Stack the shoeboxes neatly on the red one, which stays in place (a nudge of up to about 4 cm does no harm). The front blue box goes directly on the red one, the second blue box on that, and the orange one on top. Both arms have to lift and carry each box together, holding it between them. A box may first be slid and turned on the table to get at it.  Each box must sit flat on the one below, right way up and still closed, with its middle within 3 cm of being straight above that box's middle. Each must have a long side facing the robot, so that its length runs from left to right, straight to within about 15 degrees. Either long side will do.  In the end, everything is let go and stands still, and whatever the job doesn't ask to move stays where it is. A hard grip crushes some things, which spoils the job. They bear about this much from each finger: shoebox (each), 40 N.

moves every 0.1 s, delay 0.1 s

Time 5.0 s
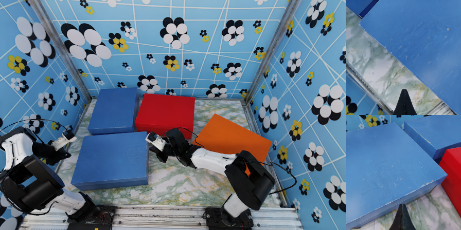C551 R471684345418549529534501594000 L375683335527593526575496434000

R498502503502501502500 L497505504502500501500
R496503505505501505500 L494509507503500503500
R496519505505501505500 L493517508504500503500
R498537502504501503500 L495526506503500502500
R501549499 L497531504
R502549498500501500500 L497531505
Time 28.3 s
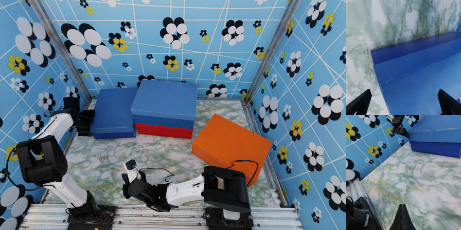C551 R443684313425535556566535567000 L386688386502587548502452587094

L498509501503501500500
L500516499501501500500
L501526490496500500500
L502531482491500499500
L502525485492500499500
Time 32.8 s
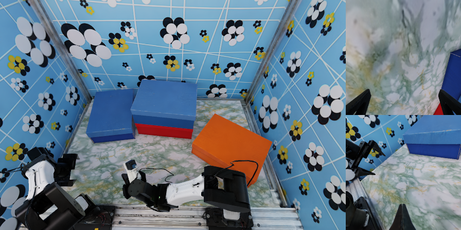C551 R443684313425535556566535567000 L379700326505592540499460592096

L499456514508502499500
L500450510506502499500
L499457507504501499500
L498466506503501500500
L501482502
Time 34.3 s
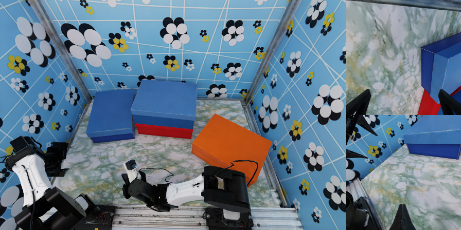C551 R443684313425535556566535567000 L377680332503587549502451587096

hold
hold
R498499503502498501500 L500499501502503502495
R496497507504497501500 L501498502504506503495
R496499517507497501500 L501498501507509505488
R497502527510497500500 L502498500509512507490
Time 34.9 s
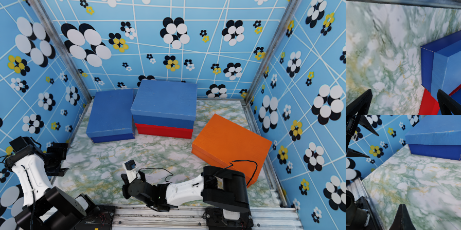C551 R442684313423534555564534568000 L377680332504586551505449586089

R498506538512498499500 L502498498511513509478
R499508542513498498500 L503500498512514509483
R499507539512498498500 L502500499512514509491
R499506539512498498500 L500502503513513509482
R498504539512498499500 L498503507514511508482
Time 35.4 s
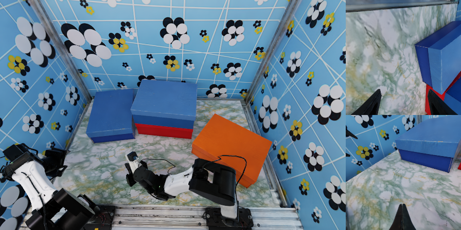C551 R443690330426530560566522572000 L376678330504579561521439577058

R498505541512498499500 L497503509515509508490
R499502529510498499500 L497501509512507507500
R499503528510498499500 L494504514514505505479
R499503531510499499500 L491507519516504504479
R498506535510499499500 L490511522517503503488
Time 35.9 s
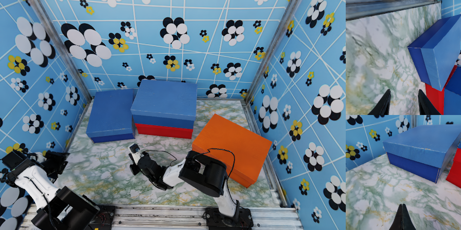C551 R444694342427527563567512573000 L375680332504571571529431567034

R502510541510500498500 L490513526517503501483
R502510541511500497500 L489513530517502500483
R501510541511499497500 L490513533518503499491
R500505529509499498500 L493507527514502501500
R501506528509499498500 L494505531515504502494
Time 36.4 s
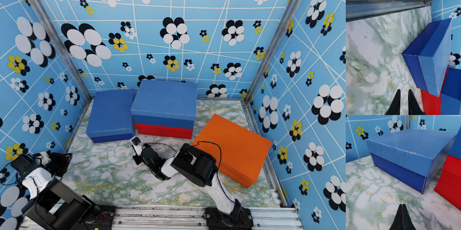C551 R444699359430523567569501572000 L372689340508559580527421555012

R501508531509499498500 L495505536516506503494
R501511538509500498500 L496512540517509501500
R504514538508501497500 L498512543517511501496
R506514534506501497500 L498507546518512503500
R503509524505500498500 L500500543518512505500
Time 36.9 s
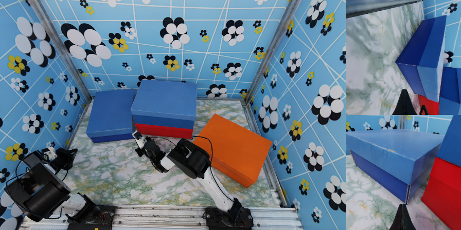C551 R445704373432520570571492570000 L371697352517548586527414543000

R502507517503500499500 L501499543517513505500
R502506513 L499496543517513505500
R503506511501501500500 L500497541516512504500
R504505509 L502496530513510503500
R504505506 L503496524511508503500
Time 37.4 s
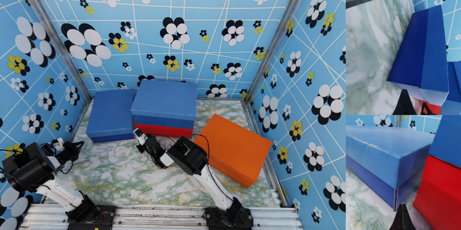C551 R446707379433518572571489569000 L371703367530537588532409527000

R503503504 L503496520509507502500
R503503503 L504499519507507501500
R503503503 L505501515506506500500
R503503503 L505501512505505500500
R503503502 L505499508504504501500
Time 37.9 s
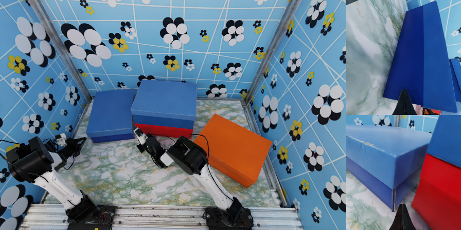C551 R446707380433518572572489569000 L371705374536531588534408519000

R502502501 L505499507503504501500
L505500508503503501500
L505504508502503500500
L506507507501503500500
L505504506502503500500
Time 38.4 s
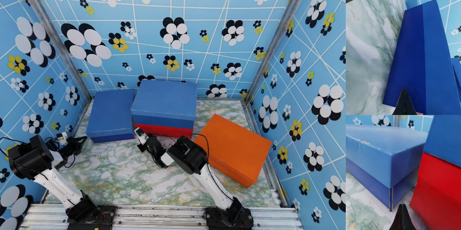C551 R447707380433518572572489569000 L371706376538530588534407517000

L504500504502502500500
L505499503502502500500
L505498502502502500500
L505498502502502500500
L505498502502502500500
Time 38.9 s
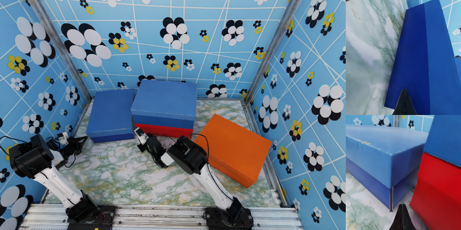C551 R446707380433518572572489569000 L371707377539530587534407517000

L504499502
L503500501
hold
hold
hold
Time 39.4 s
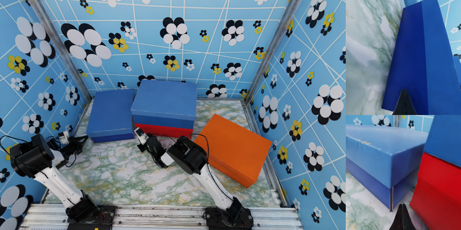C551 R446707380433518572572489569000 L372706378540528587534407514000

hold
L501501499
R498504501499500499500 L501501501500499500500
R496507503498499498500 L500500503500498500500
R491506508 L503500505
R487502514 L505500506
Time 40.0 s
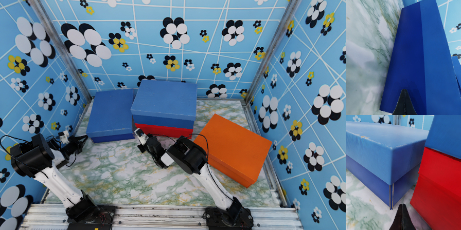C551 R446709380433519572571489569000 L372705378540527587534407513000

R484494515 L508501505
R484491512501499501500 L510503503499498500500
R482489502501496502500 L513503500499501498500
R479489494501493503500 L516502498499504497500
R476490486501490503500 L520502497498506496500
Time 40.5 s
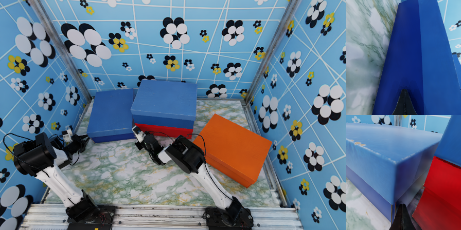C551 R442708384432518571571489570000 L377705380542527587533407513000

R473487482501488503500 L526503495498508495500
R471485479501487504500 L529504494498509494500
R468484476502486504500 L531505492498510494500
R467483472502486504500 L531506487496510494500
R466482468502485505500 L530508482495510494500
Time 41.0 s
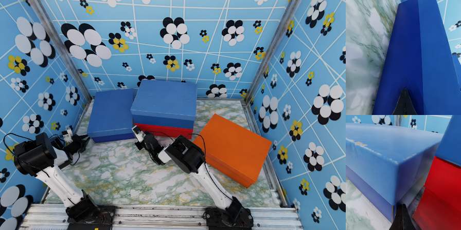C551 R442709384432518571571489570000 L377705380541526587534407512000

R466482462502483505500 L530508473494509494500
R466481455503481505500 L530509465492508494500
R466481448503479505500 L530508458492507493500
R467480442503478505500 L530506456492507494500
R467479437502476504500 L530505453492505494500
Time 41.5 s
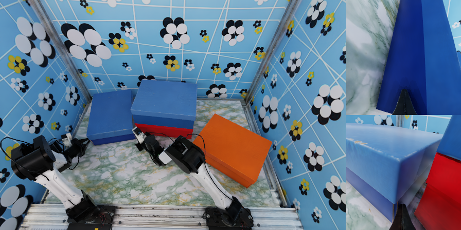C551 R442709382430517570569490571000 L378706373539530587535408516000

R468477434502475504500 L530505451492504494500
R469474434502474504500 L532504450492504493500
R470471435503473505500 L532503450493503493500
R470469436503473505500 L533503450493503493500
R471468436503473506500 L535503450493502492500
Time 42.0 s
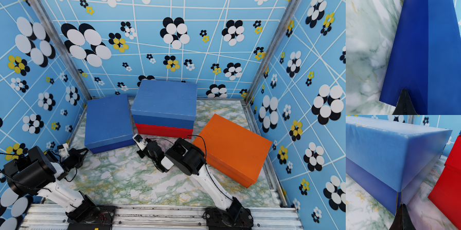C551 R444712371425520563562490578000 L380706356533538586536410525000

R472468439503474506500 L533502453494501492500
R474468441503475506500 L531501456495501492500
R476469454503481506500 L523501469496501494500
R480470466503486505500 L517501480498501496500
R486471482504493505500 L512502489498502498500
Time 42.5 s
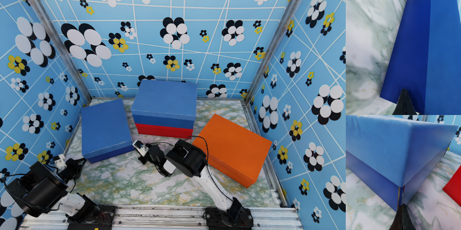C551 R444714362419522554553490584000 L382706342526543586537413532000

R491472492504496504500 L507503492498501500500
R491472493504497504500 L506503493
R496472497504497505500 L501502492499501499500
R501472500504497505500 L498501491
R504472502503498505500 L495500492499501499500
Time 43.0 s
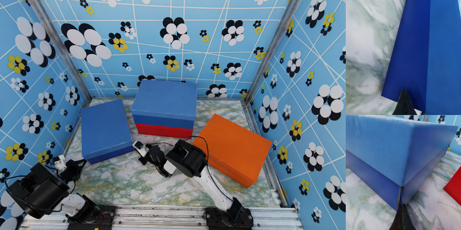C551 R444713361418522553552490585000 L382706341526544586539414532000

R503472502503498505500 L495498495
R504472505503499504500 L495497496
R503473506503500504500 L495497496500500499500
R502473505503500504500 L493497496
R502474505503500504500 L493497497501499499500
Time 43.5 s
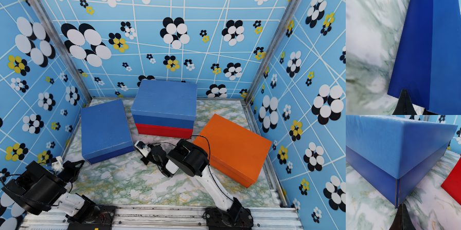C551 R447713361418522552551490585000 L379706340526545586539414533000

R503475505503500504500 L493497497
R502475505503500504500 L494497497500499499500
R501474504503500504500 L496497498
R499474503503500504500 L499497498
R498474503504500504500 L500498498
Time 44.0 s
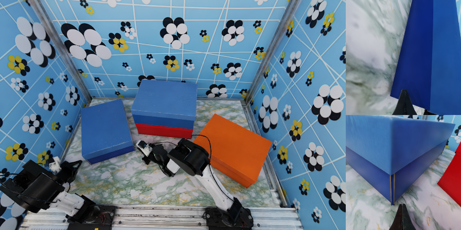C551 R449714362418523552552491585000 L376706339524544586539414533000

R497474503504500504500 L500498498
R497474503504500504500 L500498498
R497477503503500504500 L500498498
R498485502502500503500 L501498499
R499495501 L501498499
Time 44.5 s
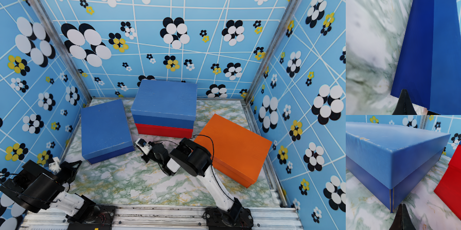C551 R448708362417519553552490585000 L376706339525545586538414534000

hold
L500498500
L499498501
L499498501
hold
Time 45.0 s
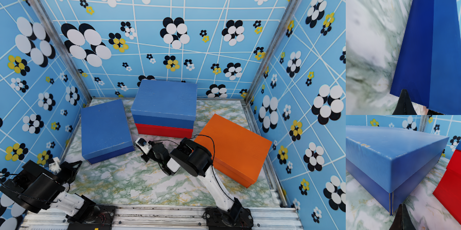C551 R448707362417518553552490585000 L377706339525545586537414534000

hold
hold
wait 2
R502500497497500501500 L495498503499498502500
R504498494495500503500 L490496506498496504500
R509496486490501503500 L484488512497495509500
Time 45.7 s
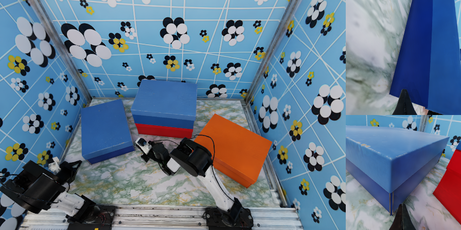C551 R448707362417518553552490585000 L376705339524544586538414534000

R514494478487501503500 L479483517496493513500
R515487471485502503500 L475478523495493516514
R513483467484502504500 L473476526495492518506
R509487467485502502500 L474481523494492516500
R508491464484503500500 L477485526493494517505
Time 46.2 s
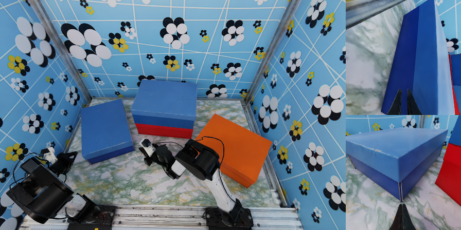C551 R453702353416522550552506585000 L371694348513548587553423535004

R509493462484504498500 L480487530492497518510
R510495464484504498500 L482489530493499518506
R509494465485504498500 L484493533492500517519
R509496468486505497500 L487499534490501516519
R509498467486505496500 L489500537489503516510
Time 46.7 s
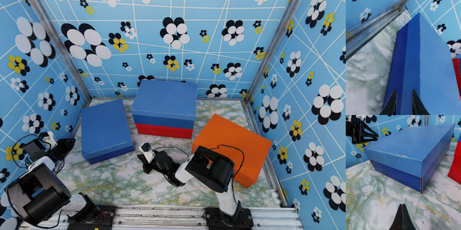C551 R454695340416526547553519583000 L368687361507553585568435535026

R508496466486505497500 L490500538490504516520
R509496467486505497500 L490501537490504516520
R510496467487505497500 L491502538489505516511
R510502477490505497500 L492506525490503513500
R508503481491504497500 L491505525491503513520
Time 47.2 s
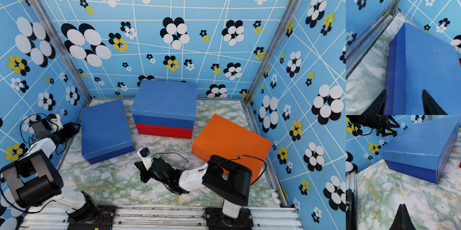C551 R454687325416530544553531579000 L368682380507560580583452529050

R508504483492504497500 L492506526490503514520
R506500479493503498500 L491503536489505515511
R506499483495502498500 L494505527491503512500
R505499488497502499500 L493507526491502512516
R504501491498501498500 L492511526489501512516
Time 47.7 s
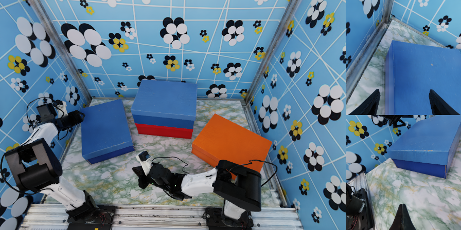C551 R454684320415532543553537577000 L368679392505564576590464525073

R502499489499499499500 L489509537488502514509
R503499490 L491511541488500514509
R503500494 L492515539486497514509
R504503495 L491519535485495513505
R504505495 L489524534485492512500
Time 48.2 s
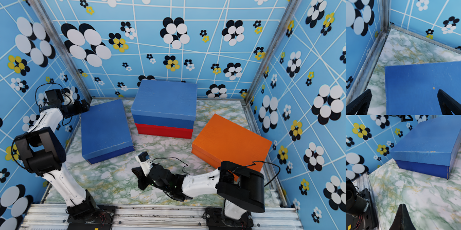C551 R454683318415531542551538577000 L367677409499570571595478523093

R504505495 L489528533484491511500
R504505495 L489530531484490510500
R503505497 L491527517487491508500
R503504499 L492527512488491507500
R502502501 L492524510489492506500
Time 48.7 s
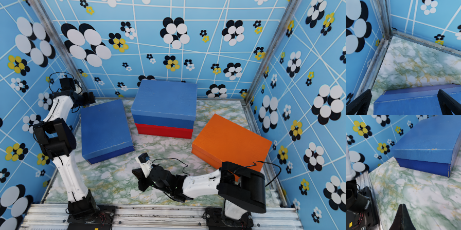C551 R454683317415532541551538577000 L367681424489577563596490528093

R501501501 L491519517491493506500
L492522513491493506500
L495524504491494504500
L497522502492495504500
L496519502494496503500
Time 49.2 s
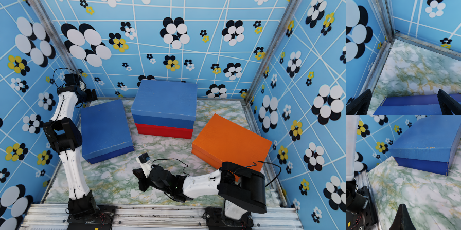C551 R455684317415533542553537577000 L366683431484579559595496532093

L494515506496496504500
L495515506497496503500
L496516507497497503500
L497517507497497503500
L497517506497497503500
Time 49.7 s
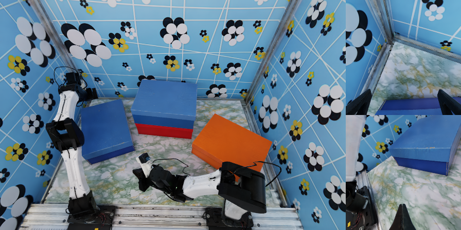C551 R455684317415533542553537577000 L366682434483578560595496532093

L497518503496497503500
L496518501496497503500
L495518500496496503500
L495518500496496503500
L495518500496496503500
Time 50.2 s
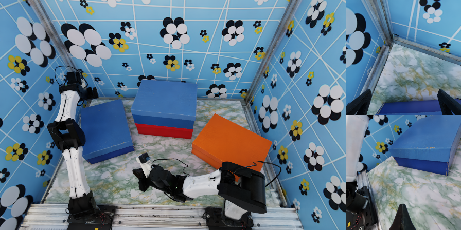C551 R455684317415533542553537577000 L366682435483578561595496531093

L495518500496496503500
L496516500496497502500
L497510500498498502500
L498502499
L499497499
